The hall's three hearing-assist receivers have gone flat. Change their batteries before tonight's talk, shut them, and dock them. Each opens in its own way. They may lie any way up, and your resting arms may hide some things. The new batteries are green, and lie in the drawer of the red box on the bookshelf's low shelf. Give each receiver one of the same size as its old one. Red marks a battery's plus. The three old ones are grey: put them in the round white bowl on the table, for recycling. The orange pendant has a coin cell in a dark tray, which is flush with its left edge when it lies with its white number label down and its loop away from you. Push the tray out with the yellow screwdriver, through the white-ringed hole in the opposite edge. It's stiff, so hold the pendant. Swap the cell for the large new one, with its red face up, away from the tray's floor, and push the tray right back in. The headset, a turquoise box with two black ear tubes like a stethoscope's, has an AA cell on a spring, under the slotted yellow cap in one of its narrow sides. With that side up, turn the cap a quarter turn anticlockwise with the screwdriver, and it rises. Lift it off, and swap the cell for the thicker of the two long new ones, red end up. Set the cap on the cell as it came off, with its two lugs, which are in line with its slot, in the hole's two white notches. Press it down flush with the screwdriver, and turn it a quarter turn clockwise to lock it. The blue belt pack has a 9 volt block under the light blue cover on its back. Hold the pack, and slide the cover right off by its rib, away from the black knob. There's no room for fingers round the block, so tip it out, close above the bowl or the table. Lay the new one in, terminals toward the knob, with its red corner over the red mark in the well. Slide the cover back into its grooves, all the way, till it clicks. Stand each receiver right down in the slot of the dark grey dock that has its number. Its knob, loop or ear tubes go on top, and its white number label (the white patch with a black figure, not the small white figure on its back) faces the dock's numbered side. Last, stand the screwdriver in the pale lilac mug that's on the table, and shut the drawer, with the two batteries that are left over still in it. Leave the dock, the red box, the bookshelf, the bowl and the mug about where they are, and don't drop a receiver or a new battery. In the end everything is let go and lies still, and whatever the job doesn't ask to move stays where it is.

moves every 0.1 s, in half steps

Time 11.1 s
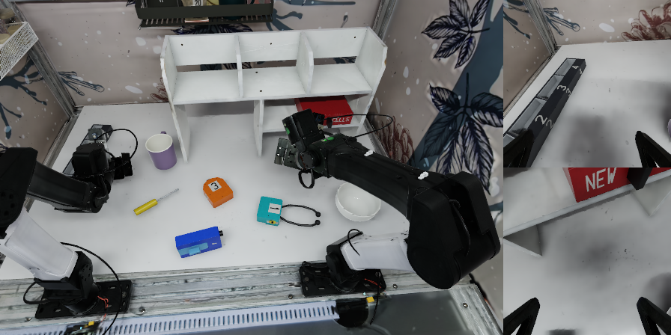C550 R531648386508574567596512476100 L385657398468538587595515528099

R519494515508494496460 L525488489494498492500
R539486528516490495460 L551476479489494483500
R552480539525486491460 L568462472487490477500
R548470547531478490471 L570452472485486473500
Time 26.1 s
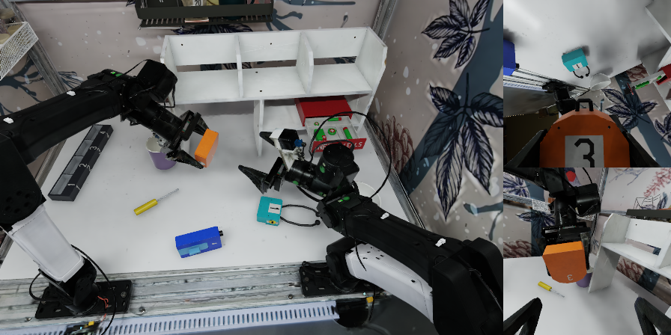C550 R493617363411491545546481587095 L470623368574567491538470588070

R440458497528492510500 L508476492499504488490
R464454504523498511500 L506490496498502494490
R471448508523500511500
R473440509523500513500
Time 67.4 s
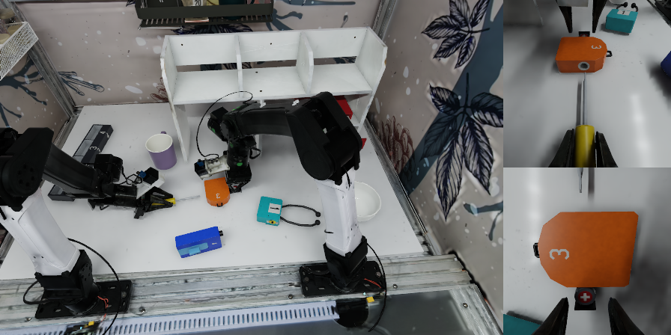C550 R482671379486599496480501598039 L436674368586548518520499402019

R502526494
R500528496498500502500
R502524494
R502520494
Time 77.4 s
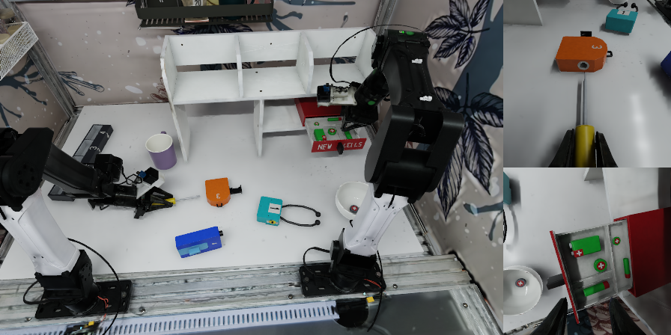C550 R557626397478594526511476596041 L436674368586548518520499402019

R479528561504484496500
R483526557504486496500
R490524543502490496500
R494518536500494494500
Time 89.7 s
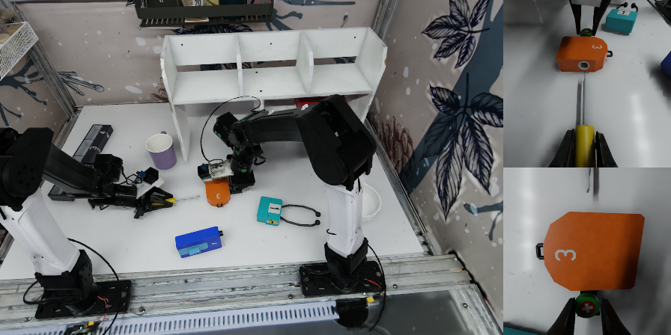C550 R483671377479598502480494598024 L436674368586548518520499402019

R496490504
R496492504
R498494502
R500494502
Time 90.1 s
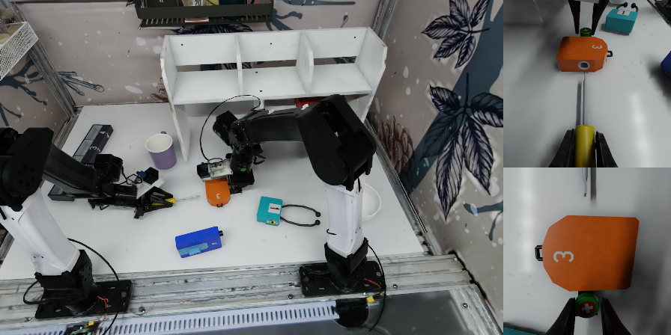C550 R482671377478598503481493598024 L436674368586548518520499402019

R500496500
hold
hold
hold
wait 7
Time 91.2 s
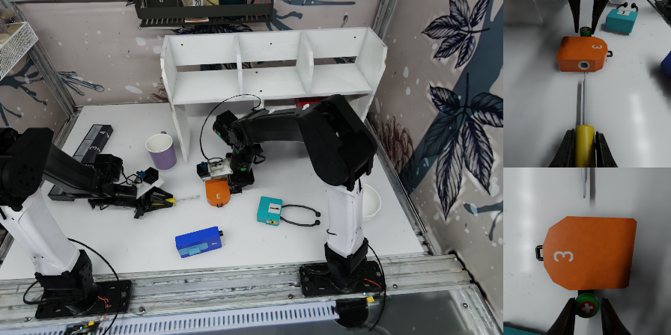C550 R482670377478597503481493598024 L436674368586548518520499402019

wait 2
R504502502
R508504504498502500500
R510506505
R512508505496504498500
R510508505
R508508502
R508508504
R510510503
R510510503
R508510502
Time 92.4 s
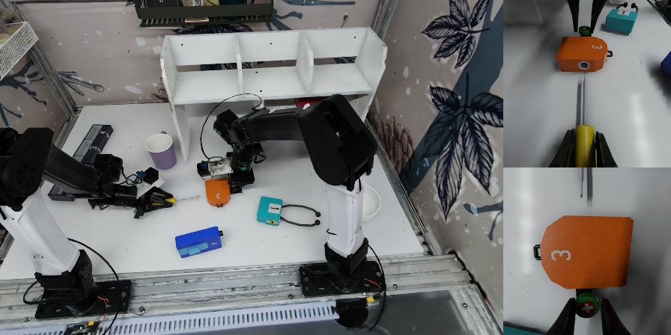C550 R482670378478597503481493598024 L436674368586548518520499402019

R506510500
R504510498
R502510498
R502510498
R502508498
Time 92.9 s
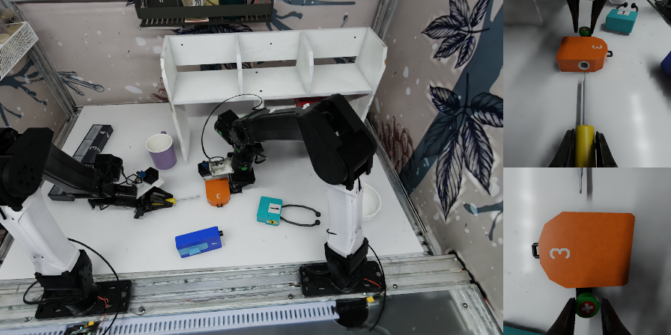C550 R483671378478598502482493598024 L436674368586548518520499402019

R502504498
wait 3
R502502498
R502504498
R502506498
R504508496
R504510496498500498500
R506512496
R506514496
R506514496
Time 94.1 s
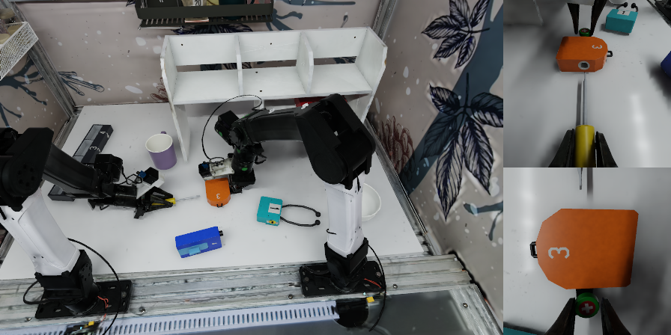C550 R483672378479598502482494598024 L436674368586548518520499402019

R506514496498500498500
R506516496
R506518494496500496500
R504520494
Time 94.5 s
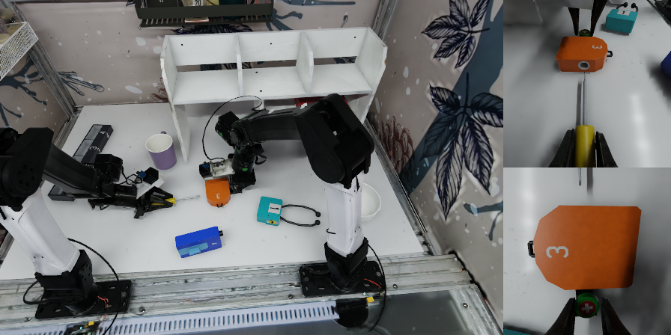C550 R484673378479598501482495598024 L436674368586548518520499402019

R504516494
R502510496
R502510498
R504510498
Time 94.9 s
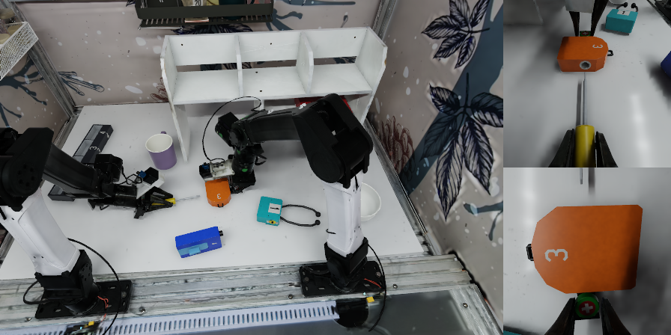C550 R483673378480598500482496598024 L436674368586548518520499402019

R504510498
R504508498
R504508496
R504508496
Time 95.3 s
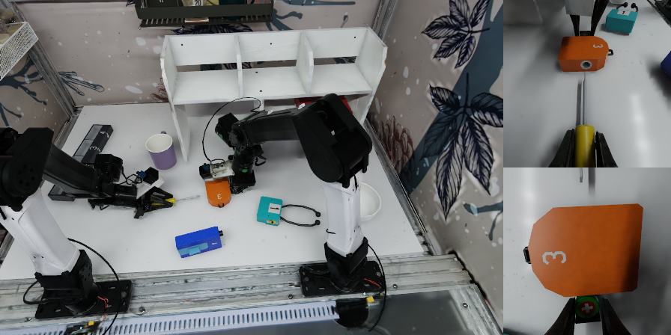C550 R484674378480598500482496598024 L436674368586548518520499402019

R504504498
hold
hold
hold
hold
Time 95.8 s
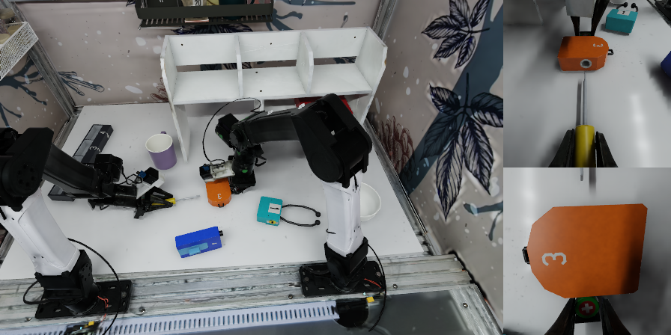C550 R484674378480598500482496598024 L436674368586548518520499402019

R502502498500500498514 L508498508
R502500498500500498511 L517498517500502502490
R502500500500500498507 L521498523
R498496504 L523498527
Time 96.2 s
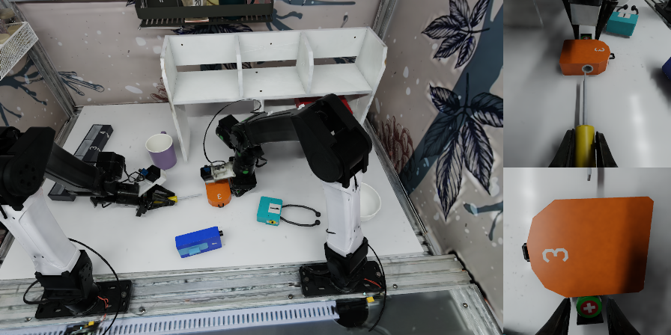C550 R484675377481598500482497598035 L438674369586548517520499402019

R508484504 L519502521
R518474507 L515504517
R523472511495498516500 L513504513
R525472515492496528500 L513506515
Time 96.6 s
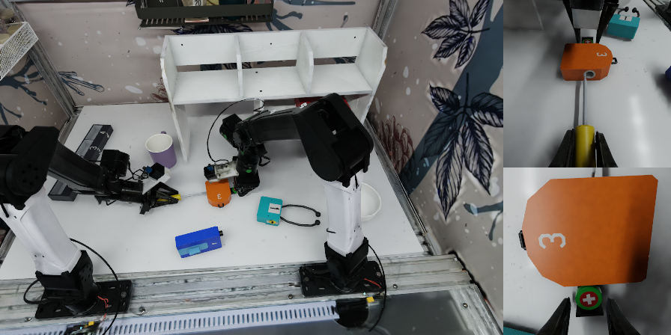C550 R488675378481598498484499599035 L440673371586548516519498402019

R523472513490492543500 L509506513
R513470511491488552500 L505506512
R499470510493484558500 L503504510
R491468510495484558500 L503504510
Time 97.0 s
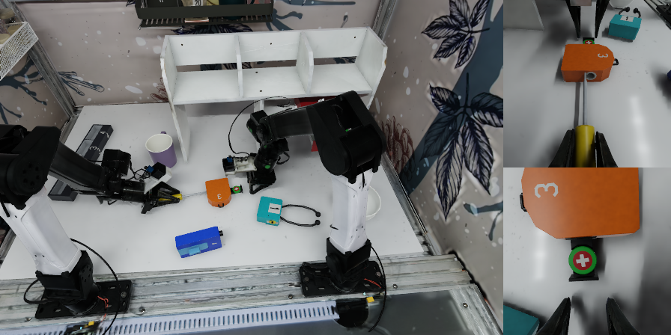C550 R495676380464593490484505599035 L441673371586548516520498402019

R482476505499486546474 L503504510
R474486501502488532474 L504504508
R466492496505488522486 L502504508
R460496494503490516500 L502502506
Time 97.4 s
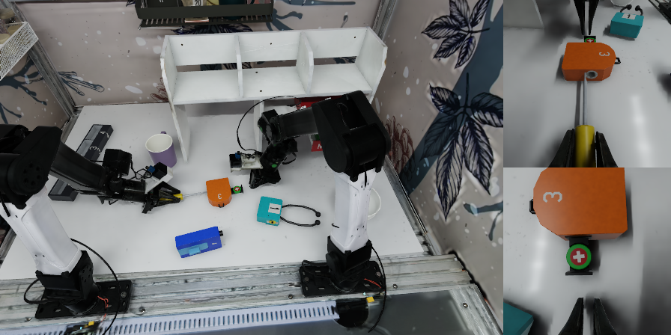C550 R496675382454588488482504598007 L441674372586549517520499402019

R457496490503492514500 L500502506
R455496488501492510500
R455494488499496510500
R454492492499498510500
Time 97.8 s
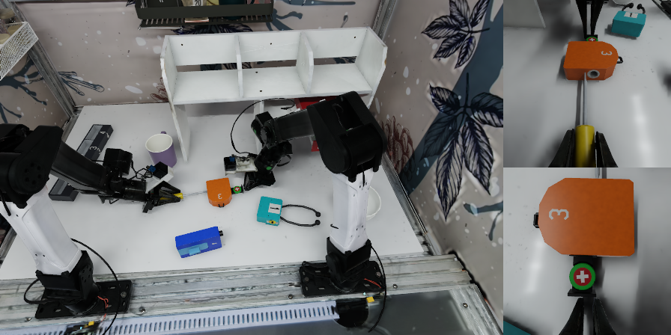C550 R491676380453587488478501597007 L441674372585549517520499402019

R452492493500500508500
R450490493498500508500
R448490491500500508500
R448488495499498510500
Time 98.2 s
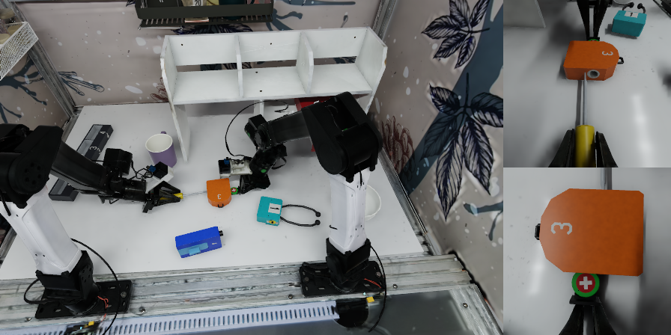C550 R487677378453587486478504598007 L441674373585549517520499402019

R450482501503498510500
R458482506503498510500
R456482506503498510500
R454482505503498510500
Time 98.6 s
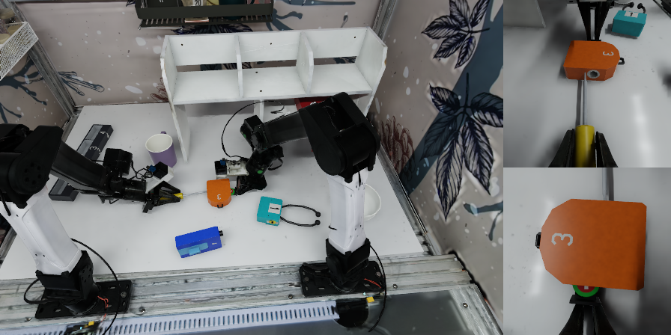C550 R485677377454588486479505598007 L441674373585549517520499402019

R452482505503498512500
R452482505505498512500
R458482506505498512500
R462482508505498512500
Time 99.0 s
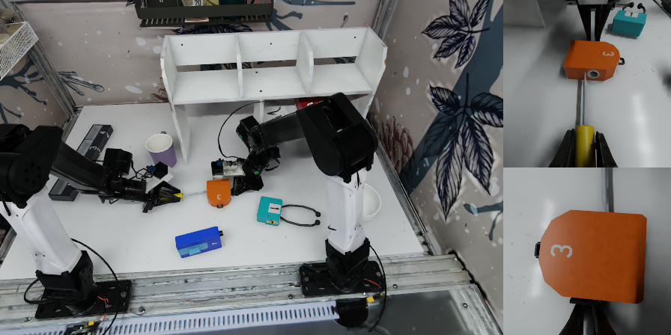C550 R483677376454588486479505598007 L441674373585549517520499402019

R466482508503498510500
R468482508503498510500
R468482508505496510500
R469484508505496510500
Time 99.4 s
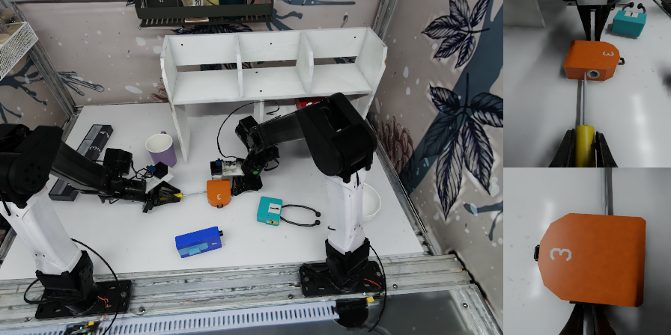C550 R482677376454587486480505598007 L441674373585549517520499402019

R471484508505496510500
R477484509503498510500
R482486507503498510500
R484486505501498510500 L502498498
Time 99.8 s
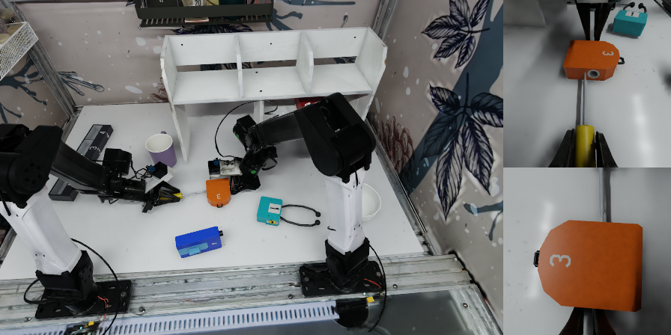C550 R481677377453587487479503598007 L441674373585549518521499402019

R486488503502498508500 L504498498
R486488503502498508500 L502498496
R510486507502500508500 L486496495
R531482512502504508500 L468494494
R540476502505516510500 L472494494
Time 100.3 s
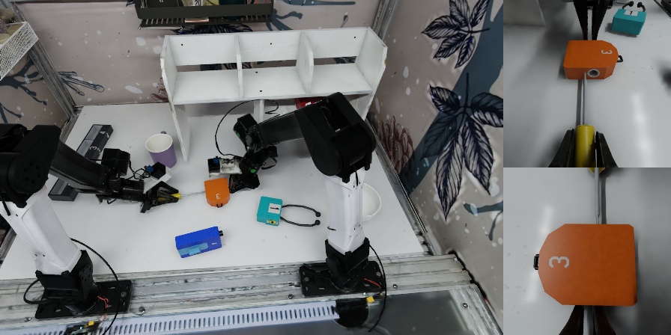C550 R480675378449585488479501598007 L439674373585550518521500402019

R549474487508530504500 L480494495
R556474473508542500540 L495496490
R551476475508552498540 L496496492
R551482483508556496540 L496496494
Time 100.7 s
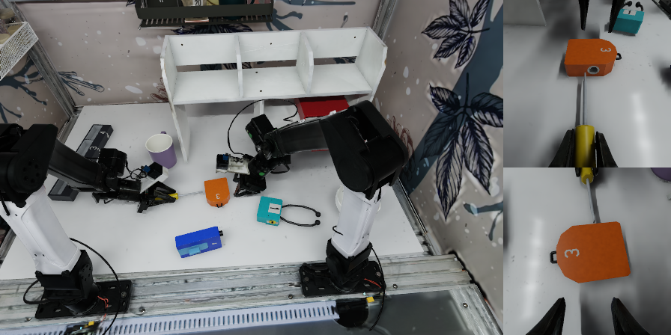C550 R483669375442581499492496600045 L438674372585549517520500402019

R553490485508560494540 L496496496
R555492489508564494534 L496496498
R557494491508566494514 L496496500
R556494493508568494500 L498496500
